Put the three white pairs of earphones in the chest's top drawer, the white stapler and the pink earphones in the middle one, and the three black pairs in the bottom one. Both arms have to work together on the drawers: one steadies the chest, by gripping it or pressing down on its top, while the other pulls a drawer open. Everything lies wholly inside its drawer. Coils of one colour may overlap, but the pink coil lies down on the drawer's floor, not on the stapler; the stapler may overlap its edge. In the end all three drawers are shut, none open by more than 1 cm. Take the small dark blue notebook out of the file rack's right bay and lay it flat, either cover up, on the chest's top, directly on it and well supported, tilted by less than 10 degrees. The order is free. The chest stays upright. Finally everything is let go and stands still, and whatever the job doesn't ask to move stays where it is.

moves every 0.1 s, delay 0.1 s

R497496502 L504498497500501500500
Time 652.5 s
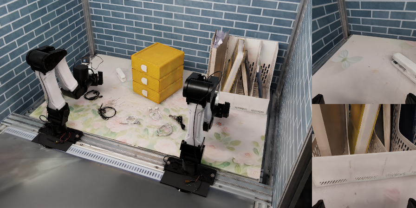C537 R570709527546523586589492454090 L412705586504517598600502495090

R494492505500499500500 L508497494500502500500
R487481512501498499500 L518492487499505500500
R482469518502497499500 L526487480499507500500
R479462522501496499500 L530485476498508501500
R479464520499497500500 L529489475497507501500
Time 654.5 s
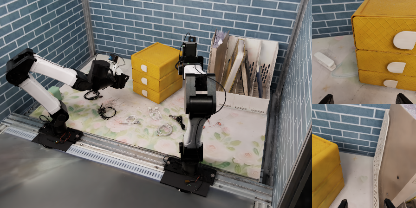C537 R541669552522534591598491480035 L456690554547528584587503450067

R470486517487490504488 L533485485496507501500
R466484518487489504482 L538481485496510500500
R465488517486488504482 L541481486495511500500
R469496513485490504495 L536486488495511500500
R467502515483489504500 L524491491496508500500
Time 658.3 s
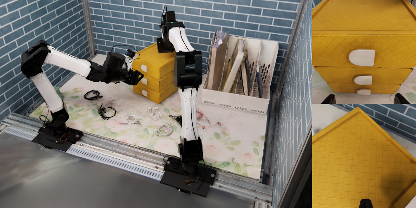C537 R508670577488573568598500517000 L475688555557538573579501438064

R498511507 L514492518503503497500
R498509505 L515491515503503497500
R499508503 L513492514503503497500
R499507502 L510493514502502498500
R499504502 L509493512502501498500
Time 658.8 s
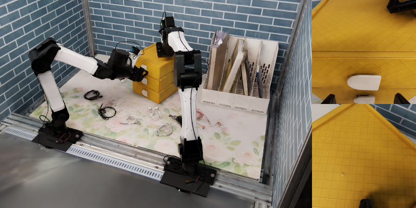C537 R508676579488573567598500517000 L480689562559538572577500437064

R500503501 L508492510503501498500
R500505499 L505495508503501499500
R500508497 L502496507
R501511495 L502495506
R501514493 L502495505
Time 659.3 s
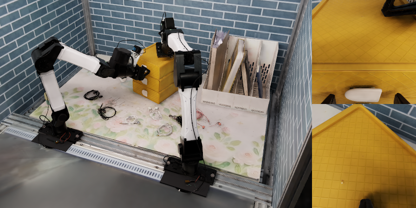C537 R507676581488570570598500517000 L482688564559537571577500436064

R501514492497501500500 L501495504
R501517492496501500500 L501495504
R501519492495501499500 L501495504
R502520491495501499500 L501495504
R502521490494501499500 L500496504
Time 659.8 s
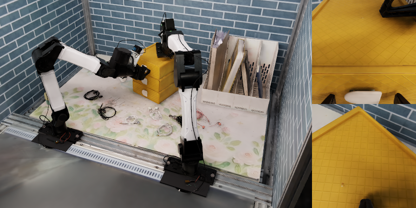C537 R507676582487568573598500517000 L483688565560537571577501436064

R502521490493501499500 L500497503
R502521490493501499500 L500498501
R502521489493501499500
R502521489493501499500
R502521489493501499500
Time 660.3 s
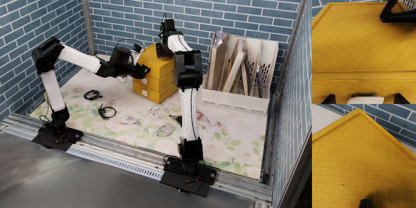C537 R507676582487567573598500518000 L483687566560535572577501436064

R502521489492501499500
R502520489492500499500
R502520489491500499500
R502520489491500499500 L500501500499500500460
R502520489491501499500 L500501500499500500460
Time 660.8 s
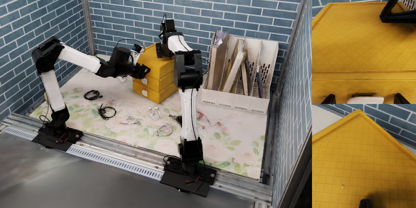C537 R507676582487566574598500517000 L483687566560535572577501436055

R502520489491501499500 L500501500499500500460
R502519491492500499500 L500501500499500500465
R502519491492500499500 L500501500499500500465
R502518491492500499500 L499501500499499500465
R502518491492500499500 L498501498
R502518491492500499500 L496501496
R502518491492500499500 L492501491
R502518491492500499500 L487501486
R502518491492500499500 L479501479
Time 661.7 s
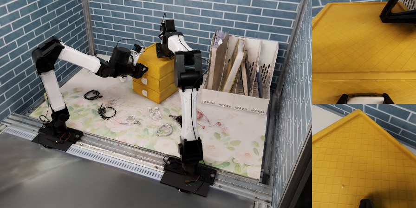C537 R507676582487566574598500518000 L482687565560535572577501436036

R502518491492500499500 L472501474
R502518491492500499500 L468501470
R502518491492501499500 L467501467
R503518491492501499500 L466501466
R503518491492501498500 L466501465
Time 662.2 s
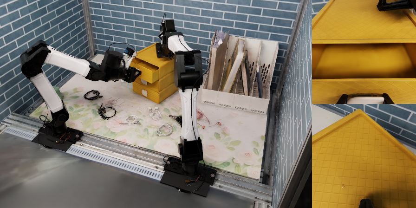C537 R507676582487566574598500518000 L473687555560535572576501435036

R503518491492501498500 L466501465
R503518491492501499500 L467500465
R502518491492501499500 L470500467
R502518491492501499500 L473500470
R503518491493501499500 L477500475
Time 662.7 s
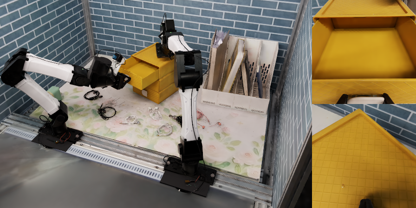C537 R507676582487566574598500518000 L462686542560536572576501436036

R503518492493501499500 L481500479
R502518492493501499500 L485499485
R502518492493501499500 L489499489
R502518492493501499500 L492499494
R502518492493501499500 L494499496
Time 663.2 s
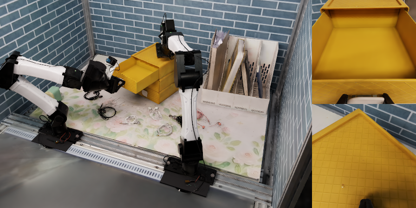C537 R507676582487566574598500518000 L457686535559536572577501436036

R502518492493501499500 L496499498502500498521
R502518492493501499500 L496499498502500498521
R502515492493501499500 L496499498502500498519
R502511492493501499500 L496502498
R502502492493501499500 L494503497
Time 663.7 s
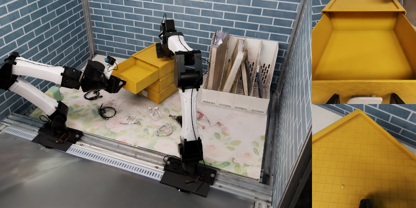C537 R507676582487566574598500518000 L457685534561535572576499436055

R502492492493501499500 L493501496
R503481488494501499500 L491502489500500501500
R503471485497502499500 L489506484500500502500
R504466475500503500500 L489517478499501504510
R503461469504504501500 L490527477498501505510
